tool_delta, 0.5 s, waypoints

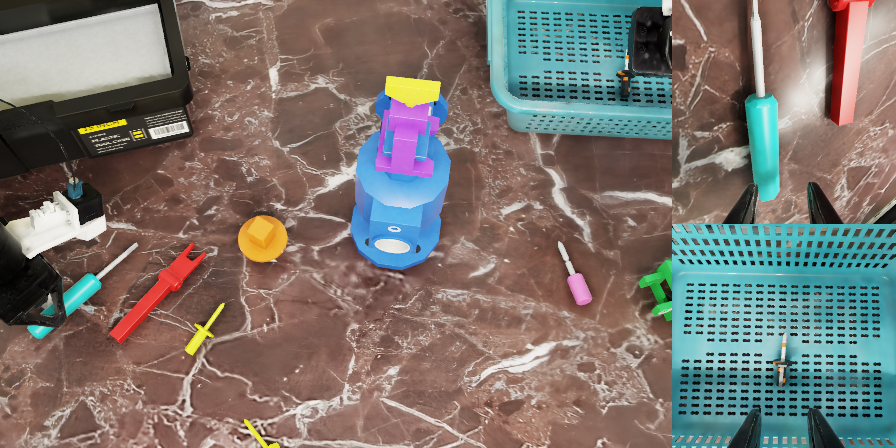R 340 752 540, 3 87 49, 100 0 -6, 33. L -314 810 269, 22 96 -17, 69 -28 -67, 35. Camera 857, -1 91 41, 100 1 0

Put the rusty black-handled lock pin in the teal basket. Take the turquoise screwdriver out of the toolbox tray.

R487408443538504436501 L490497495515573512501
